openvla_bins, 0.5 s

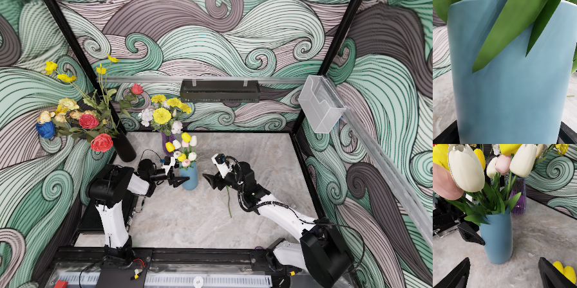R -24 111 785, -76 -28 59, 63 -55 55, 74. L -146 130 892, 98 -14 15, 20 73 -66, 87. Camera 886, 0 -66 -75

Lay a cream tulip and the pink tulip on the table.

124 128 118 140 118 130 202 128 128 128 128 128 128 190
